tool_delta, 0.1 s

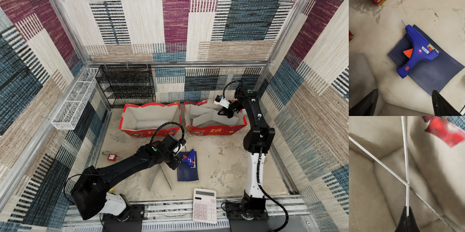R 288 745 637, -55 80 24, 43 2 90, 2. L -5 776 349, 37 87 33, 65 1 -76, 77. Camera 903, -1 77 64, 100 1 0

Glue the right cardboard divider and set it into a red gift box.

R495500510498500498498 L491491484517504473501
